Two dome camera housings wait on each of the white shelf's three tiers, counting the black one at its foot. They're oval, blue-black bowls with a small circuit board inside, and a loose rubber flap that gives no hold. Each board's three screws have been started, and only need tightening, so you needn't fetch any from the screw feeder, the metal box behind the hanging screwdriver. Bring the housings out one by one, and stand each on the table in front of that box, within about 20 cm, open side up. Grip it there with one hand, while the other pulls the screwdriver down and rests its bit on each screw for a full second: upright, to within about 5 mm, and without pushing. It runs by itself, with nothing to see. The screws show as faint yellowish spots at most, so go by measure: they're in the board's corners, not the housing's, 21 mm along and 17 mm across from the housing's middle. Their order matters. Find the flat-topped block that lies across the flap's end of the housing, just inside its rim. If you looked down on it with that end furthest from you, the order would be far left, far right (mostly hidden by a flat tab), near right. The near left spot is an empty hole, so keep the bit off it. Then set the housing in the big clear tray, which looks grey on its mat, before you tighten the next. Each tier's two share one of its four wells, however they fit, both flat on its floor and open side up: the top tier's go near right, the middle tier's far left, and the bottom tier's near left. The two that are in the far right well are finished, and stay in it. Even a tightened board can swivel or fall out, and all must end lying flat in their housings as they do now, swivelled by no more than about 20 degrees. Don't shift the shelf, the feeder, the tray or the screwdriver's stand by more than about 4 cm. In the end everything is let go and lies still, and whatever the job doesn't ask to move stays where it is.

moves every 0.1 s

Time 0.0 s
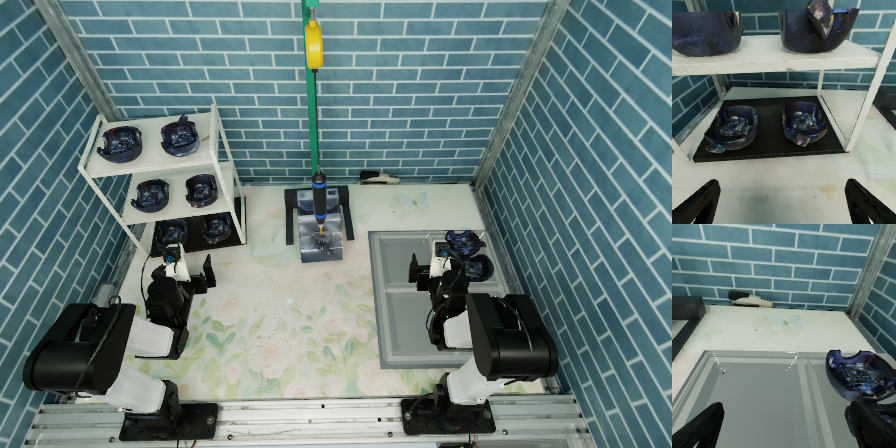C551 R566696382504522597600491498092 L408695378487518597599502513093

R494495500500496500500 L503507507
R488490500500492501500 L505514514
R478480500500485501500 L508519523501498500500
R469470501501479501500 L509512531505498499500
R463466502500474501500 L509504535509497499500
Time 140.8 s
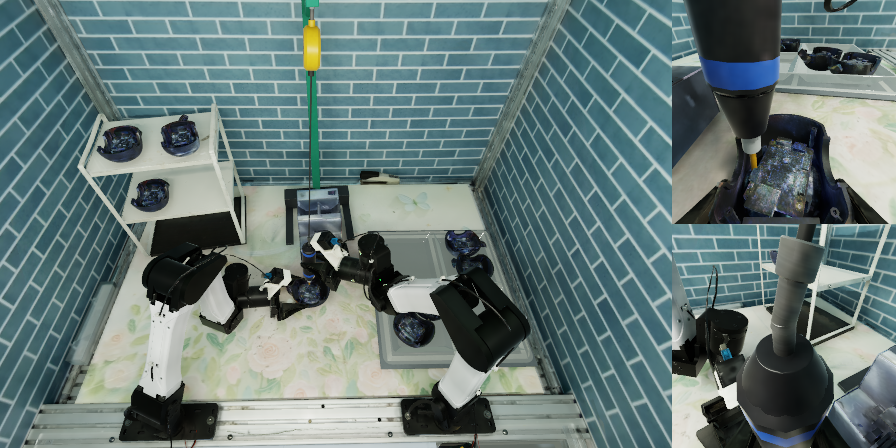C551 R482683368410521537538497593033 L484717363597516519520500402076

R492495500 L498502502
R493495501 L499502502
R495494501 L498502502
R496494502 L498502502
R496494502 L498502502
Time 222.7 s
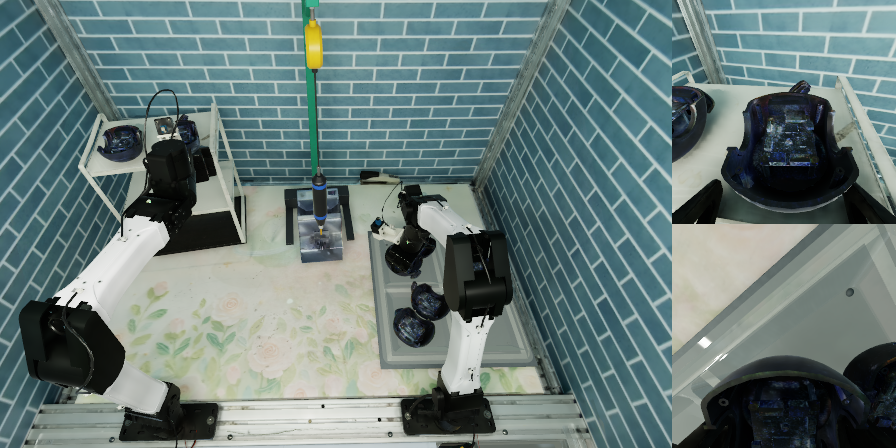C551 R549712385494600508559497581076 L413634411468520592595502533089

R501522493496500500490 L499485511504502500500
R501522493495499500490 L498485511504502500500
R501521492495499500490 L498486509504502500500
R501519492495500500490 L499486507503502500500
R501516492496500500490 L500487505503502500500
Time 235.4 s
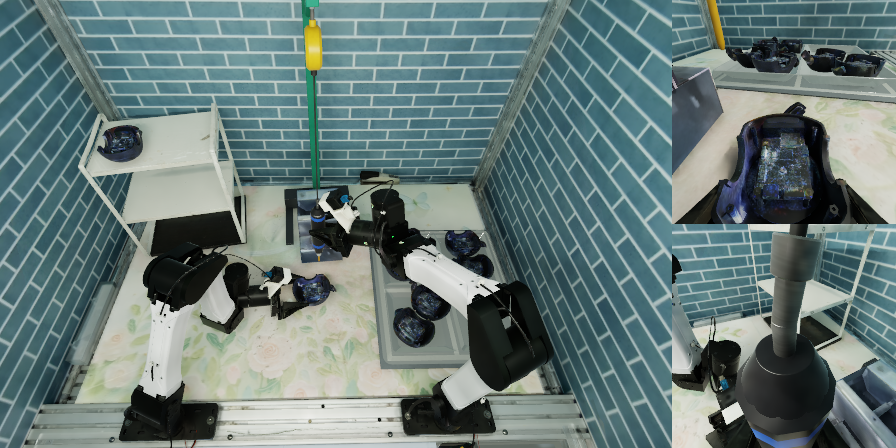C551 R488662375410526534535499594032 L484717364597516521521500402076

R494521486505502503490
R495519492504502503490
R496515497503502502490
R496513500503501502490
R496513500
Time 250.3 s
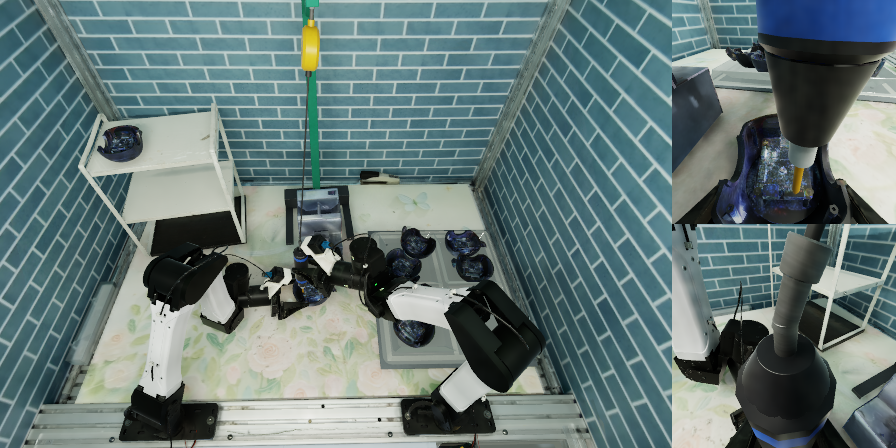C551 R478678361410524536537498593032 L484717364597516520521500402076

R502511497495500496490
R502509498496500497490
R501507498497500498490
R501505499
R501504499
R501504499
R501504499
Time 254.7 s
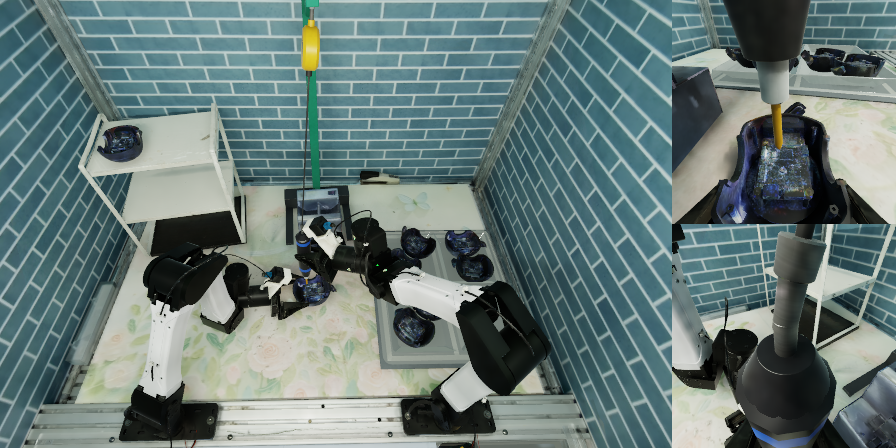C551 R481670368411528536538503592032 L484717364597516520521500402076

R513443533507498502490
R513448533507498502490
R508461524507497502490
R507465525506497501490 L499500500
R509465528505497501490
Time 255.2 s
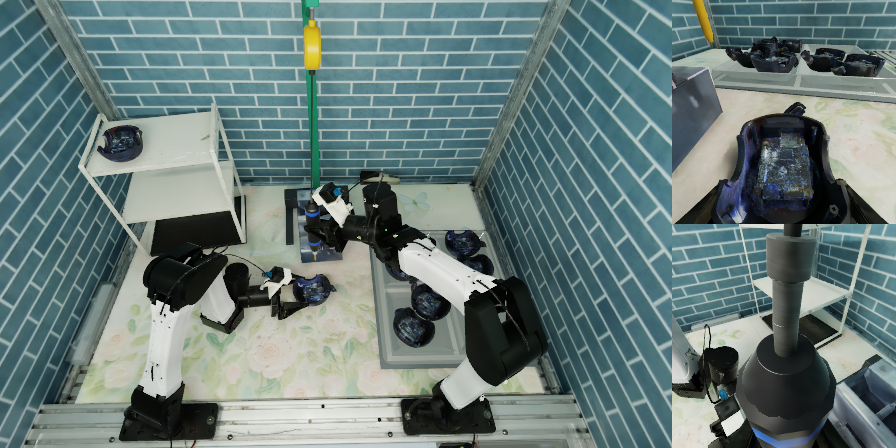C551 R485660378411530535538504592032 L484717364597516520521500402076

R509462531506498501490 L499499500
R510462529507499502490
R508466523508499502490
R504472515508498502490
R502476510509499502490
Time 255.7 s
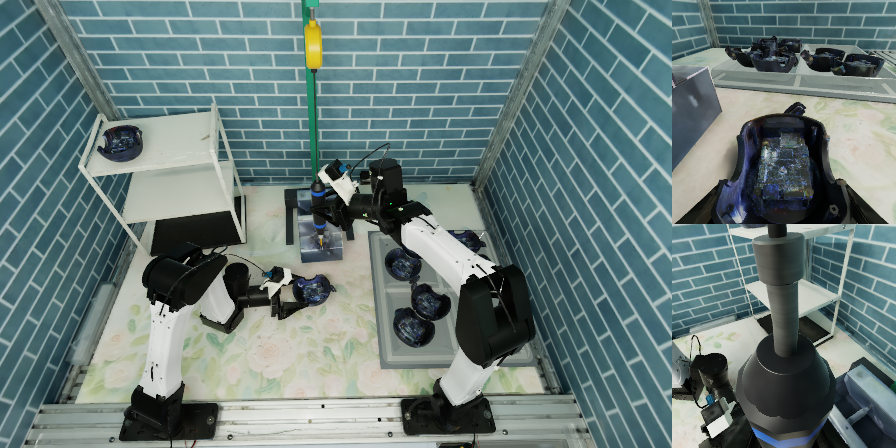C551 R489653387411533533537507593032 L484717364597516520521499402076

R501478507509499503528 L500499501501500500515
R500478507510499503528 L500499501501500500515
R500477508511500503520 L500498501502500500511
R500476509511500503500 L500495505503500499500
R500477509510500503500 L500494505504500499500
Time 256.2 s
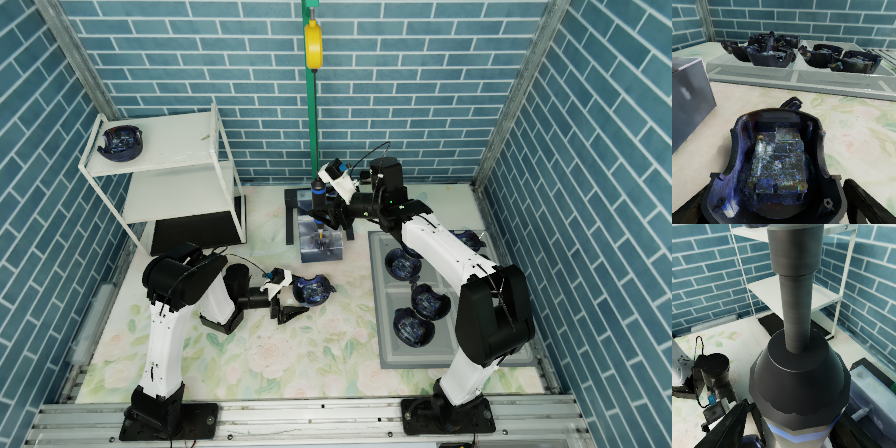C551 R489652387411532533536505593059 L484718362597518519520497402089

R500481508509500503500 L500494505504500499500
R511489501506500502532 L490492503503500499500
R522497494503500501532 L479491500
R529506485500499498517 L468484497
R530510475498497495500 L461477495504499498500
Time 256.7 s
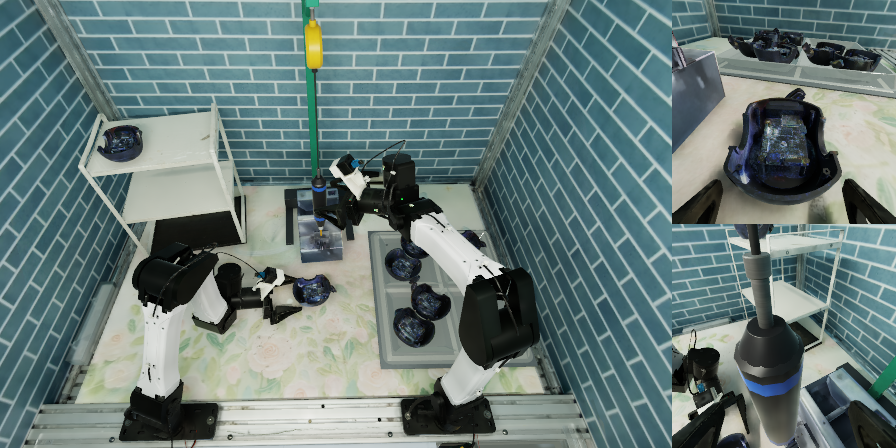C551 R495650389411529536537500593091 L477718362596520521523493403089

R526510469498495493500 L463471493505500498500
R515516468496493489500 L467463497509497498500
R505525469493493486500 L470458501510494498500
R498530471491492484500 L472458503510491498500
R496529472491493483500 L471458506509489499500
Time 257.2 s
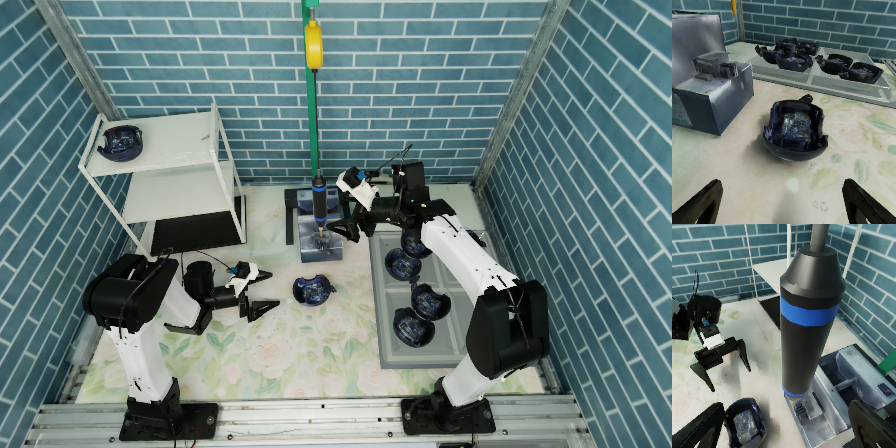C551 R500654381413540529530497595091 L463707361593519532534493406089

R494530474492493481500 L470458508508486499500
R496534476491494481500 L470460510507485500500
R497537476491494479500 L469462511507484500500
R498537476491494479500 L468463511505483500500
R499534476492494479500 L468465510505483500500
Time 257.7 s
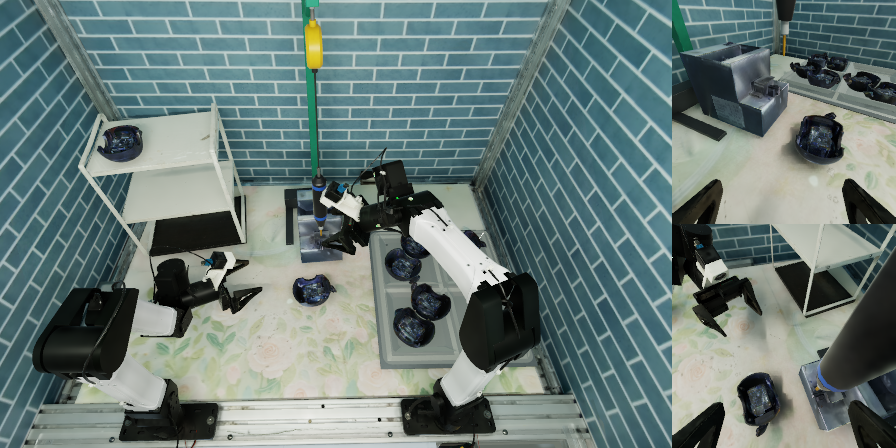C551 R497661375420556519522497598091 L453695364585518549551496414089

R499534475493494479500 L468464510505482501500
R500535475493494478500 L467464510504482501500
R501533475494495479500 L468466510503482501500
R501533476494495478500 L467465510503482501500
R502532475494495478500 L466463512503482501500
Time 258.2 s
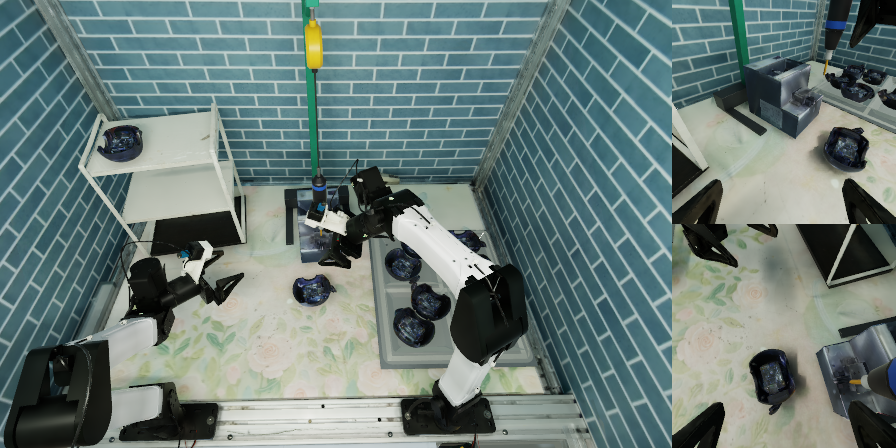C551 R494672368434574510512497599091 L439684366570520569571495429089

R502530477495494479500 L466460513505482501500
R503530476495494478500 L465456515506482501500
R505531476496495478500 L465455514506482501500
R504530476496495478500 L465454514506482502500
R505529476496495478500 L465451515507482502500
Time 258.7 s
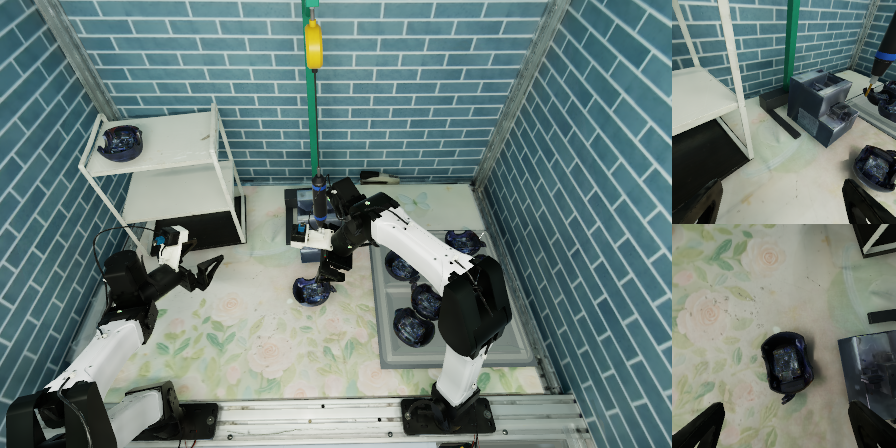C551 R491681362450587504503497600091 L427673370552521583585495448089

R505529478497495478500 L464450515507482503500
R506529479497494477500 L463450515507481503500
R508521482497496482500 L473459511507486503500
R507522488498496482500 L473458511508487503500
R506524491499495482500 L471455512508486503500
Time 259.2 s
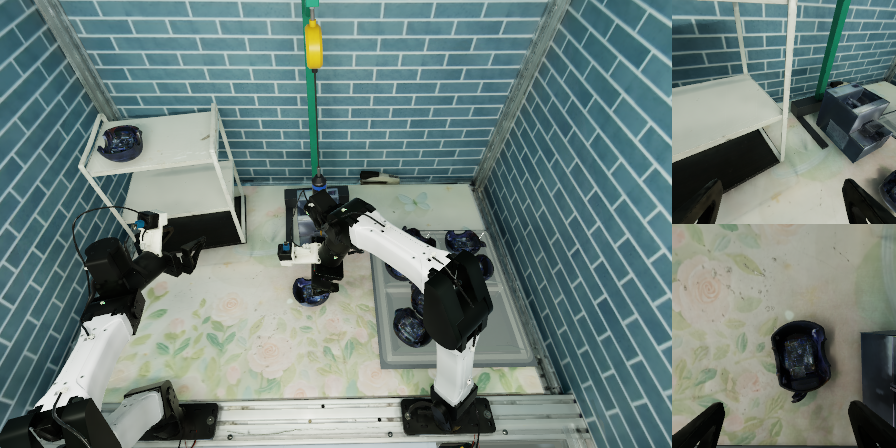C551 R489689358466594501495497600091 L416664374535524591594494465089

R502529493499493480500 L465446515509483504500
R504525491498494483500 L472451512510487504500
R505525497498494484500 L471454512509486504500
R504524503499494484500 L468456512507485503500
R500527509500492484500 L464449515507483503500
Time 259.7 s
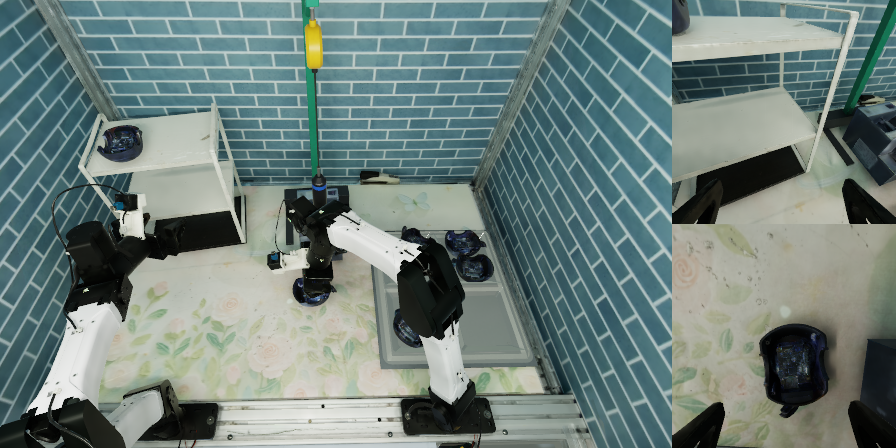C551 R486698362479598501488496599091 L406653379518524595598495482089

R503524503499493486500 L471452512509487504500
R507519498498494487500 L471453511509486504500
R509513496497496489500 L469454511508485504500
R506510498498496490500 L464447513508483504500
R507510495497497491500 L470450510509486505500
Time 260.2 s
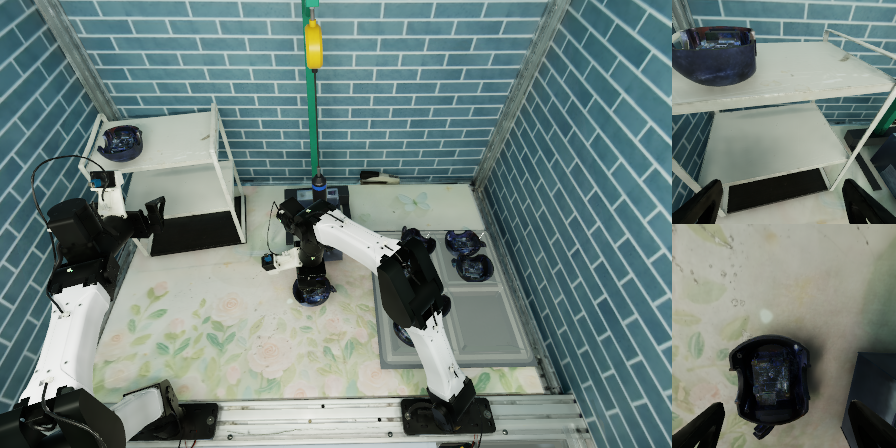C551 R483703367485599503482495598091 L396643383501524597600497499089

R510509491496497491500 L472455510509487504500
R511507488496498492500 L475461510508489504500
R511505488496498493500 L476461512508489504500
R511505488496499493500 L478460510509490504500
R511505488496499493500 L482460508509492505500
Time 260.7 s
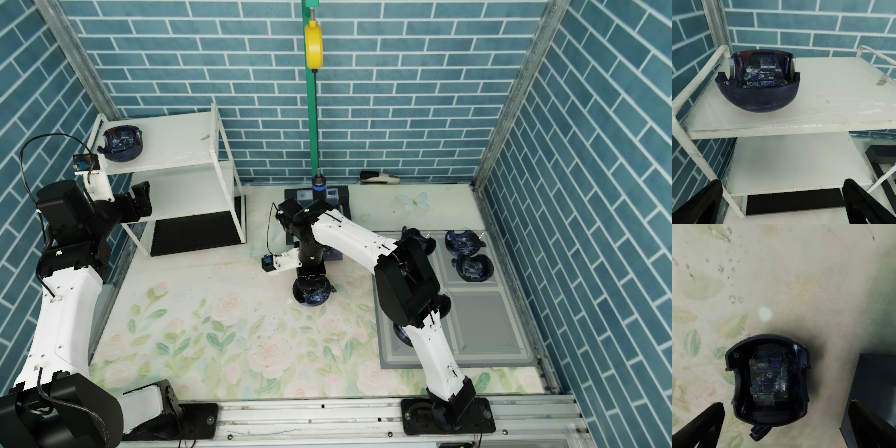C551 R484704367488599502481496598091 L388637387489526596599497512089

R509504489497499494500 L485463506509494505500
R507504491497499495500 L488466508510496505500
R504504494498500497500 L491470509510497504500
R503503497 L492471511510498504500
R502502499 L492469511511498504500
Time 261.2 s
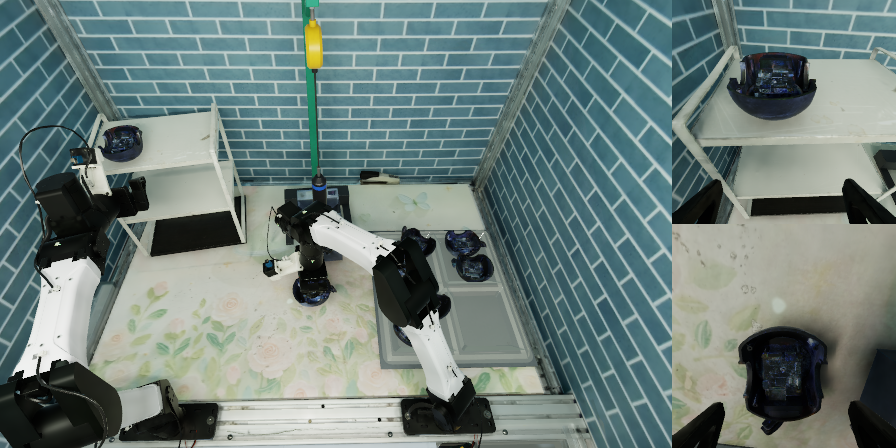C551 R485705364492600499480499598091 L385637389486528595599497516089

L493466512511499505500
L495465509512499505500
L496464507512499506500
L497465505512500505500
L497464504512500505500
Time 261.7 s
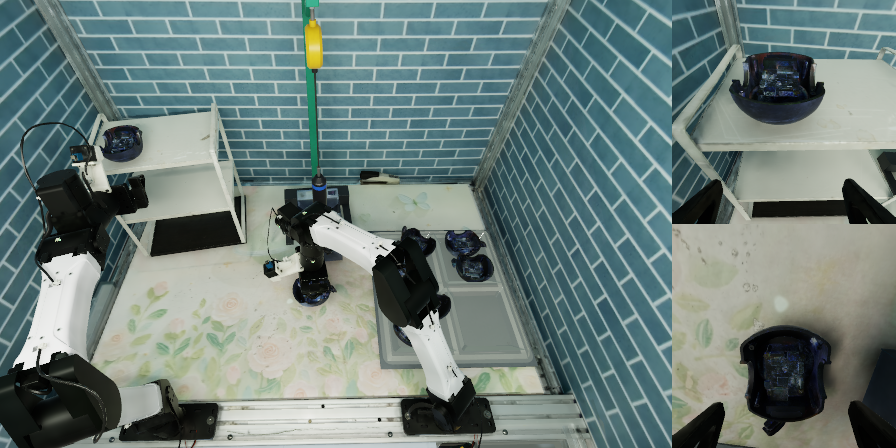C551 R486706364493600498480500598091 L384638391485528595599497517089

L498464504512500505500
R499498501 L498465504512500505500
R498498502 L498469504511500505500
R499498502 L498475504510500504500
R499498501 L499482503507500503500
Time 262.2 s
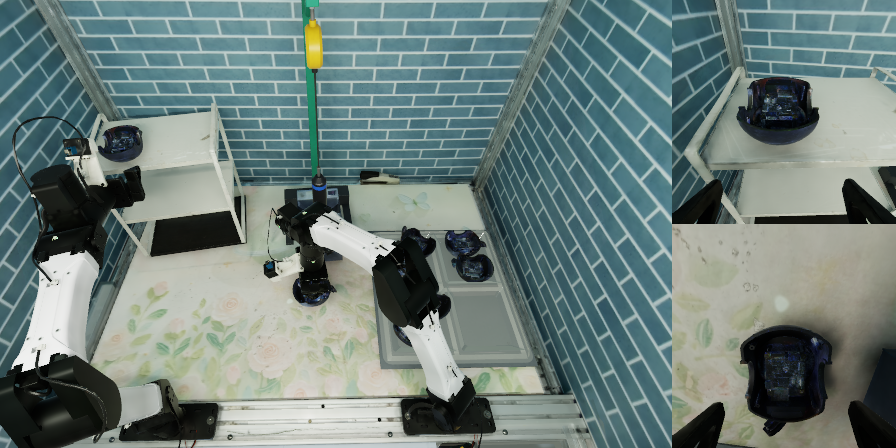C551 R486706364493600498480500598091 L384631392484521596599499517089

R499498501 L499488502505500502500
R499498501 L500493501503500502500
L500498500
hold
L500503499
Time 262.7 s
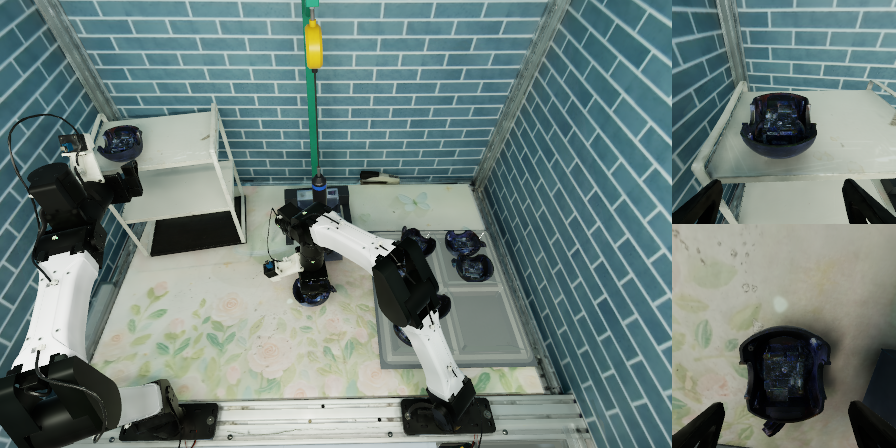C551 R486706364493600499480500598091 L384628392484516597599500517089

L501504499
L501504499
L500504499
L500504499
L500504499
L500504499
L500504499
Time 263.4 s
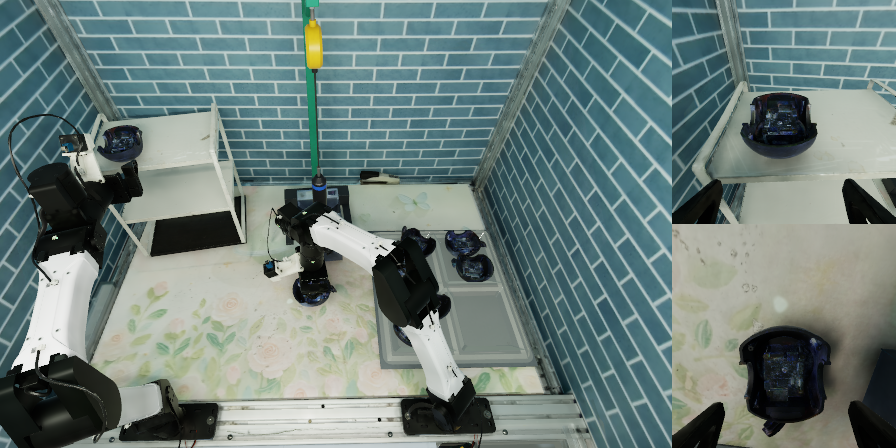C551 R486706364493600499480500598091 L384628392483516597599500517089

L501504499
L501503499
hold
hold
hold
R499508500
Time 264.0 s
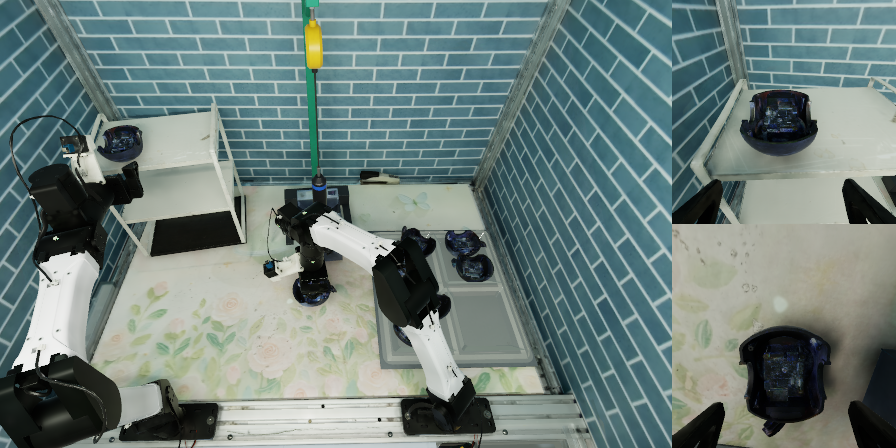C551 R486706364493600499480500598091 L384629392483517597599500517089

R499517499500501500500
R500518499
R501522497
R501522498
R501524498
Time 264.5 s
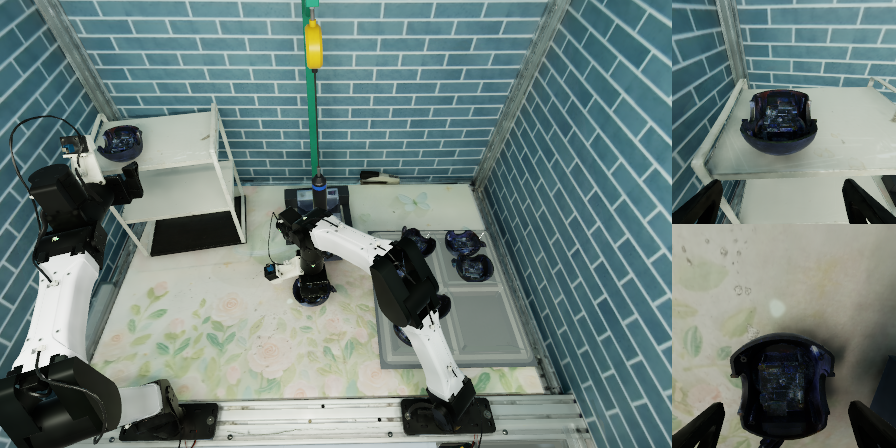C551 R485710364492600500481499598091 L384629392483517597599500517089

R501523498
R501521498
R501521498
R502520497
R502521497
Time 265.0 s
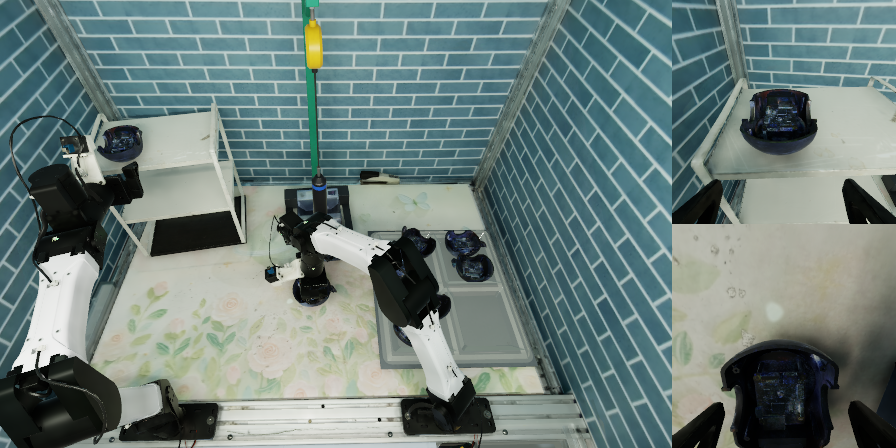C551 R485713364491600501481498598091 L384629392483517597599500517089

R503523496498500498500
R503523495498500498500
R504522495497500497500
R504518496497500497500
R503516496498500497500
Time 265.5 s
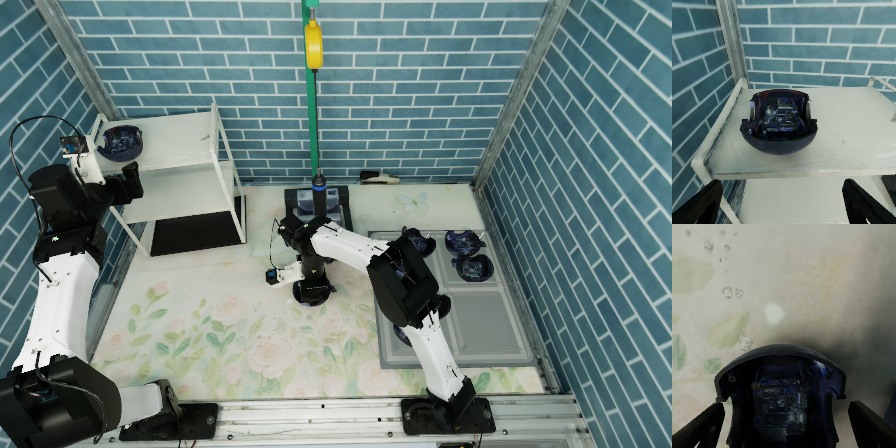C551 R485715364491600501481497598091 L384629392483517597599500517089

R503516496498500497500
R503516496498500497500
R504516495497500497500
R504514495497500497490
R503510496498500498490
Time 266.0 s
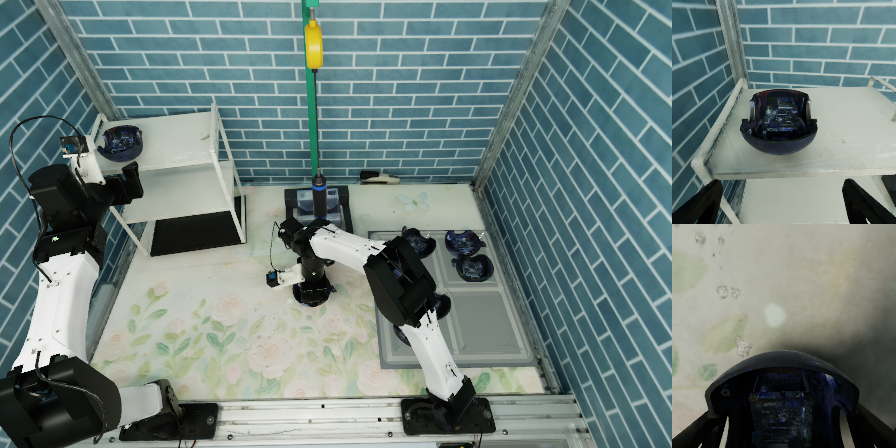C551 R486719364492600499481499598084 L384629392483517597599500517089

R501504498499500499495
hold
hold
hold
R499499500500500500482
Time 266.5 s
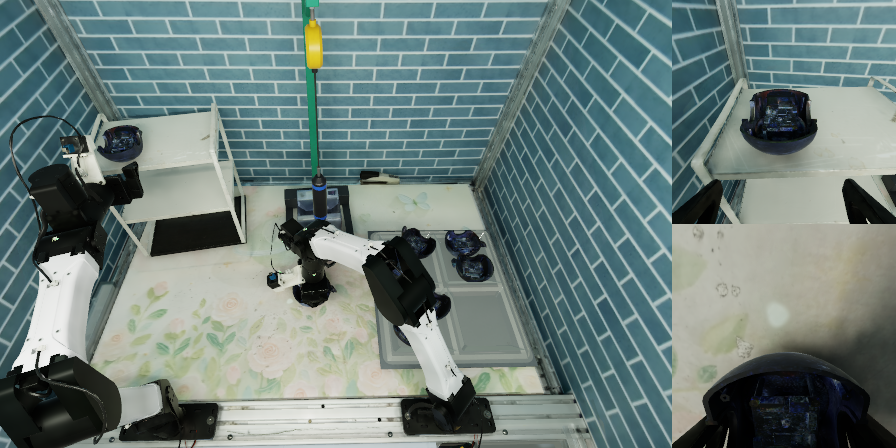C551 R486719364493600499481500598079 L384629392483517597599500517089

R500499500500500500482
R500499500500499500488
R500499500500499500488
R499499500500499500488
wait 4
R500487500
R501475500
R513462500501502501490
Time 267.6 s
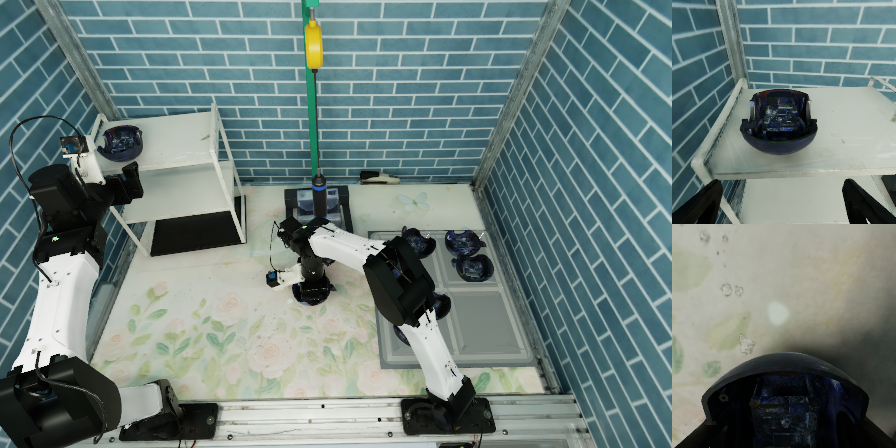C551 R486717364493600498481500598076 L384629392483517597599500517089

R526454498501505501490
R539454497501507501490
R547455498502509501490
R550463498501510501490
R536476497501507501490
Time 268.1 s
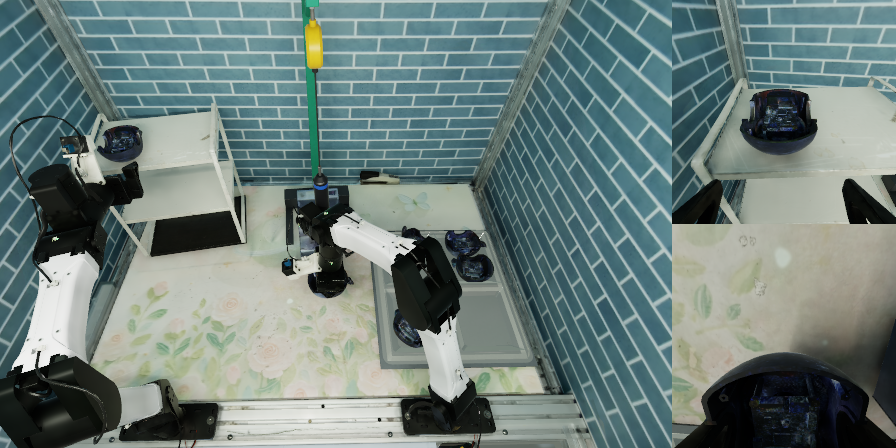C551 R498705363493600499490500599076 L384629392483517597599500517089

R536482496501507501490
R539484496501507501490
R546482496502509501490
R535481500503507502490
R535484499504507502490
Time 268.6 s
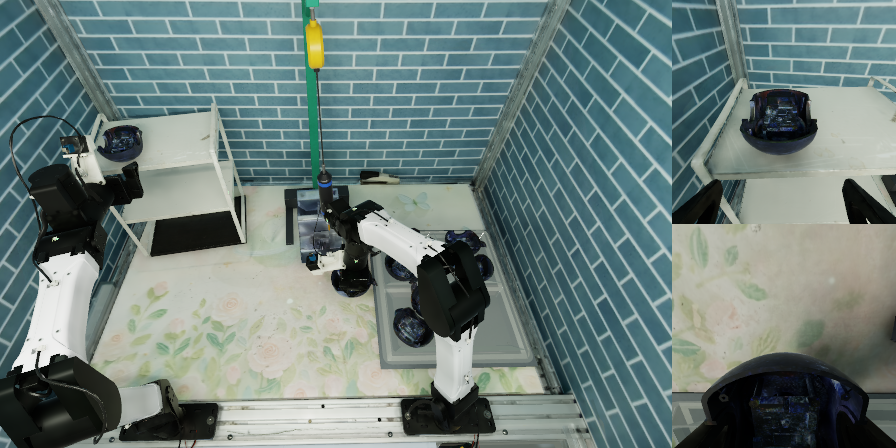C551 R513702362494600498500502600076 L384629392483517597599500517089

R537488498503507502490
R545491496502508502490
R535490500504506502490
R534490500504506502490
R534491499504506502490
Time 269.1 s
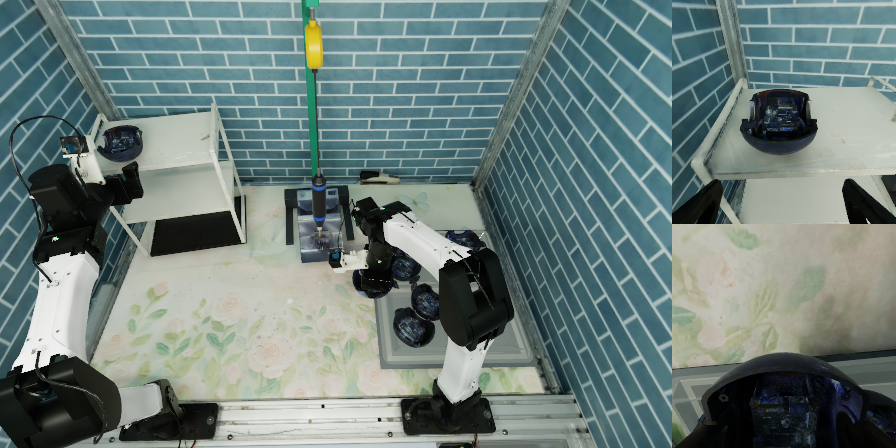C551 R525701361495600498509503600076 L384629392483517597599500517089

R542492498504507502490
R534492500504506502490
R533492499505505502490
R535493498504505502490
R543494496504507502490
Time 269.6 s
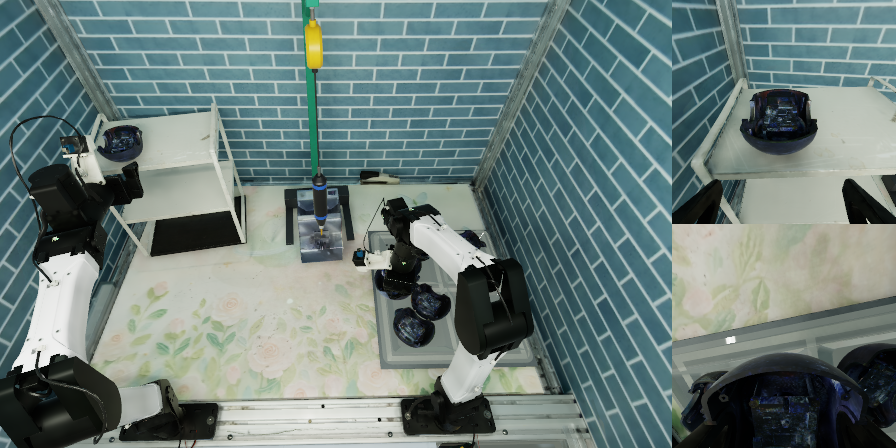C551 R539701360494600499518502598076 L384629392483517597599500517089

R534493498504506502490
R532493497504505502490
R533494497504505502490
R541495495503507502490
R532494496503505501490
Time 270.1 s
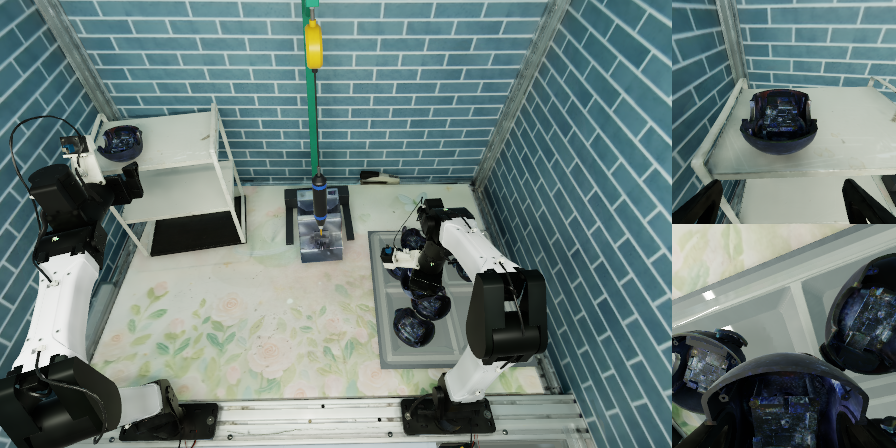C551 R557700360494600500531502595076 L384629392483517597599500517089

R530494496503504501490
R533494495503505501490
R542495493503507501490
R533495493503505501490
R530495492503504501490
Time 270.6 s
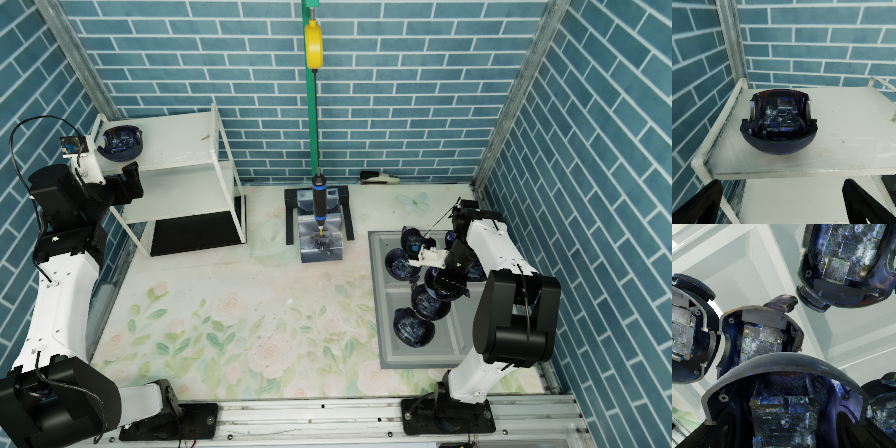C551 R571700360494600501539501592076 L384629392483517597599500517089

R532494493502504501490
R540494492502507501490
R531494494502505500490
R530495496502504500490
R533496498502504500490
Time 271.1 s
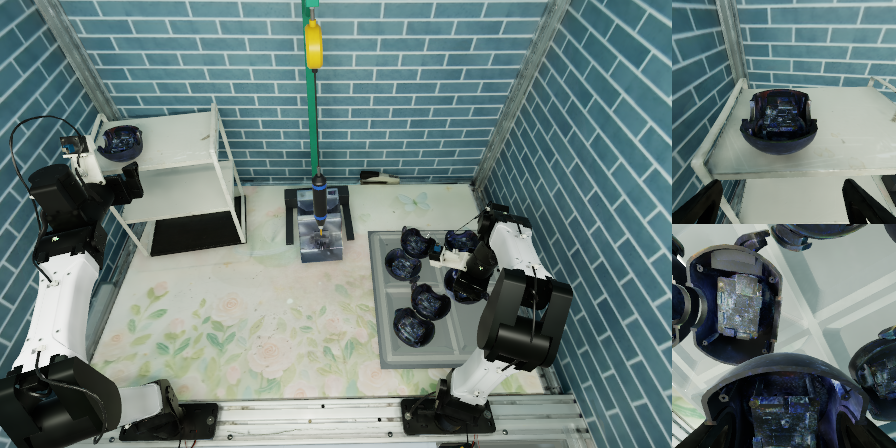C551 R584700358494600503547500588076 L384629392483517597599500517089

R541498497502507501490
R533498497502506501490
R526502498502504501490
R521504499502503500490
R522505500502503500490
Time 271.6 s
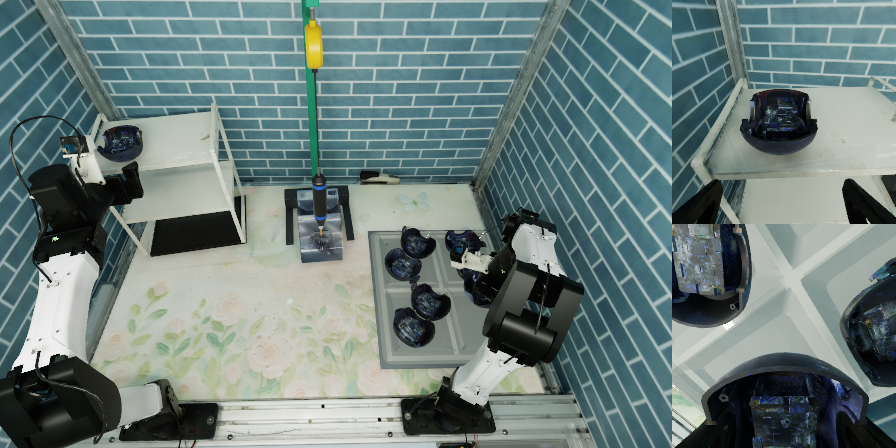C551 R596702356493600502554502584076 L384629392483517597599500517089

R523504501503503500490
R520502503503503499490
R516501504504502499490
R513501503504502499490
R512501502503502499490
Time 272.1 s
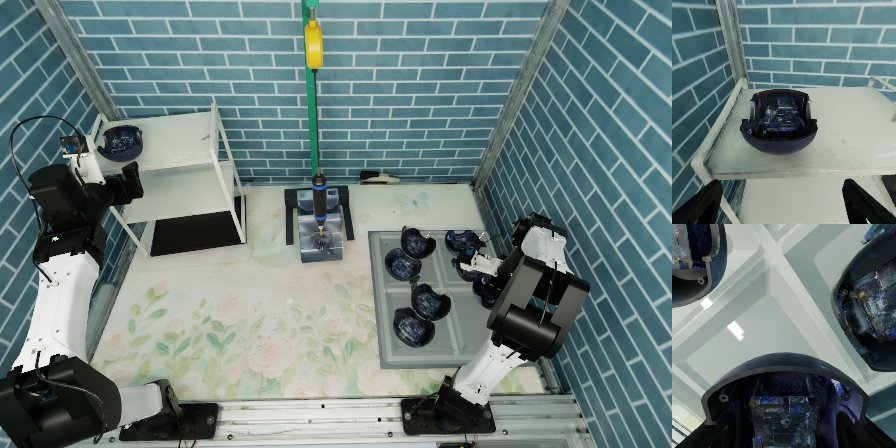C551 R602704356493600503557502582076 L384629392483517597599500517089

R511501502503502500490
R511502502
R511502502503502500490
R509499503503501499490
R506498503503501499490
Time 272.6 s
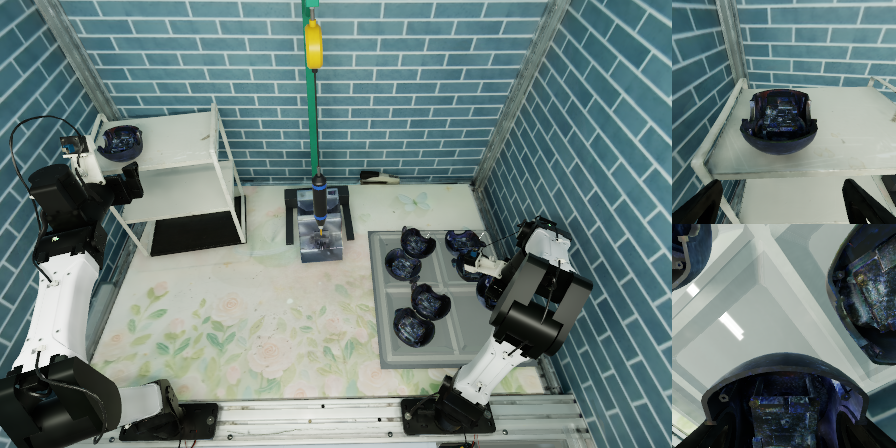C551 R604706356493600502558502581076 L384629392483517597599500517089

R505497503503501499490
R504496502503501499490
R504496502
R504496502
R504497501
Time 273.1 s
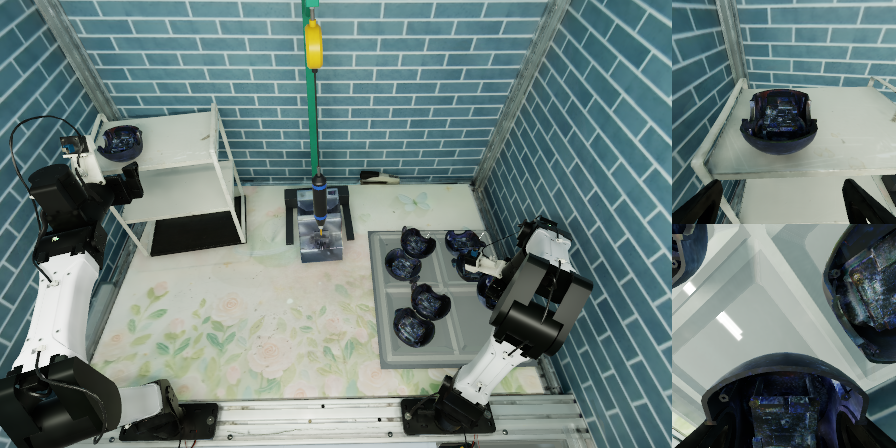C551 R605706356494600503559501581076 L384629392483517597599500517089

R502497501
R501497502
R500497501
R500497501
R500497500
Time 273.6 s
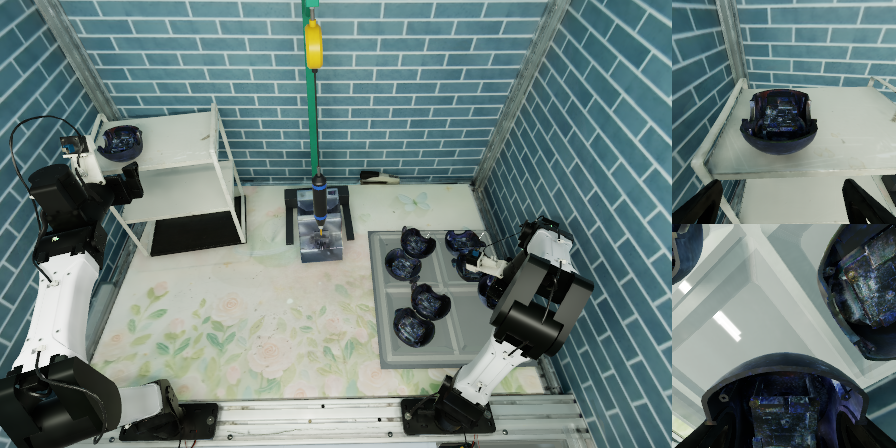C551 R606706357494600504559500581076 L384629392483517597599500517089

R500497500
R500497500
R500498500
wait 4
R501506498 L496501509
R502513496 L492502518500502500500
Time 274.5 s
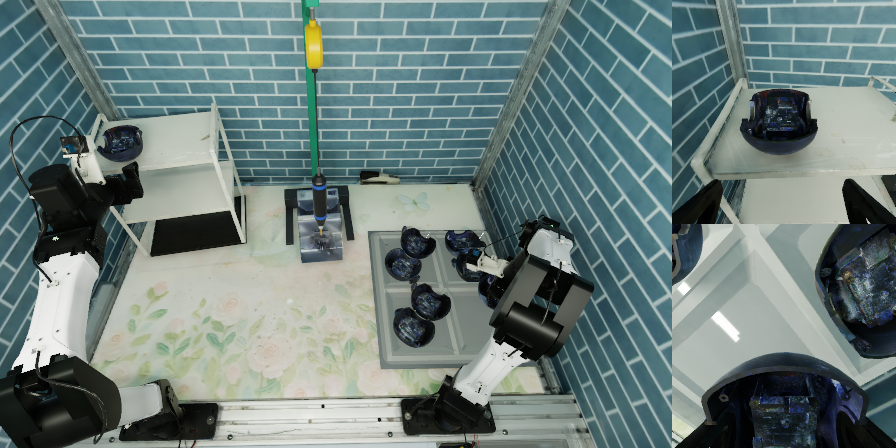C551 R606705357494600506559499581076 L384630393483518597599500517089

R501520496 L491502527
R499524495 L491497530
R498520497 L494490521503502501500
R499519498 L497485517504502501500
R498520498 L498485516504501501500
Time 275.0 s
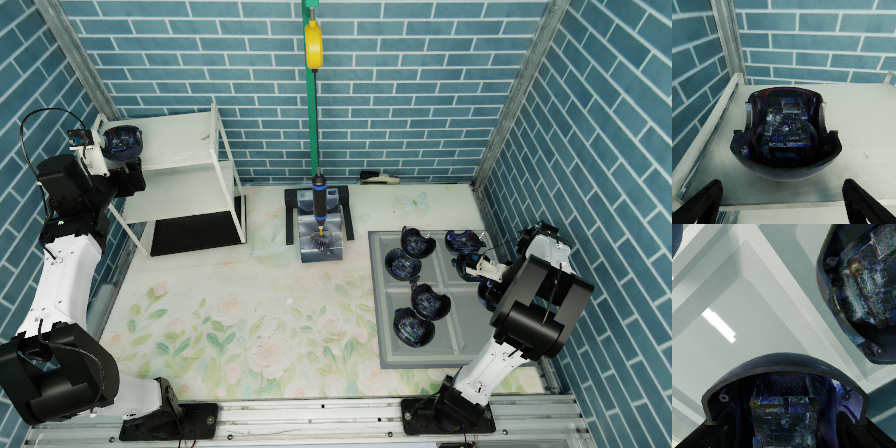C551 R607710357496600507559497581076 L381633401484521597599499516089

R497522496498499502490 L498487517504501501500
R497522496497499502490 L498491516503501501500
R497521496497500503490 L498492514
R497521496496500503490 L499491513503501501500
R496521494496500503490 L499489513503501501500
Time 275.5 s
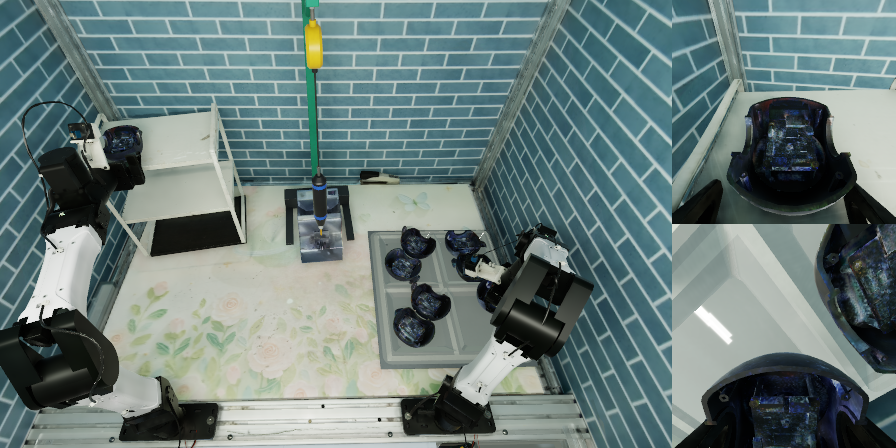C551 R607712357496600509559495581076 L379632405484520597599500516089

R495521494496500503490 L499490513503501501500
R495520493496500503490 L500490512503501501500
R496518494496500503490 L501492509503501501500
R496517494496500503490 L501491507
R496516494496500503490 L501491506503500501500
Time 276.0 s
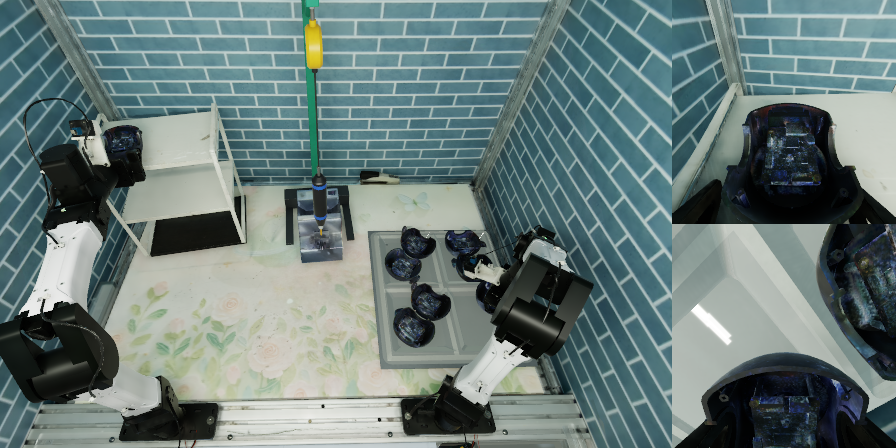C551 R607714358496600509559495581076 L379632407484520597599500516089

R495516493495500503490 L501491506
R495515493495500503490 L501491505
R495515492495500503490 L500491505
R495513493496500503490 L500493504502500501493
R497507496 L500496503501500501493
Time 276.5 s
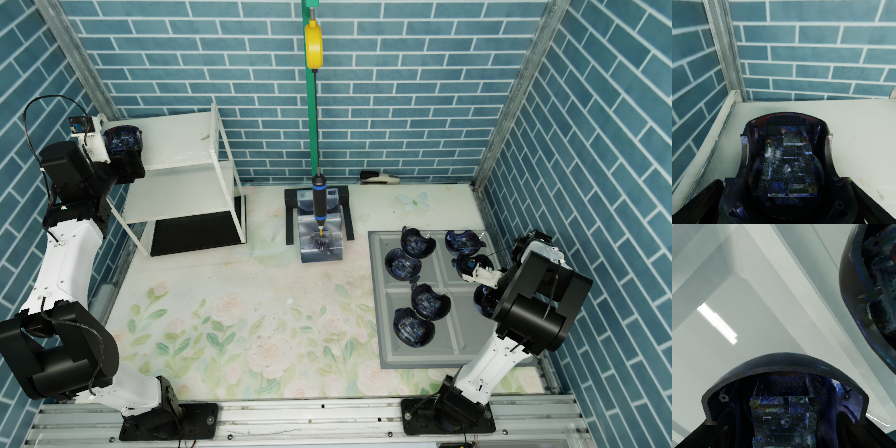C551 R606717356494600506559499581076 L379630408485518597599500516085

R499503499 L500498501501500500495
R499502499
R499502499
R499502499
R499502499499500500514 L500502500499500500482
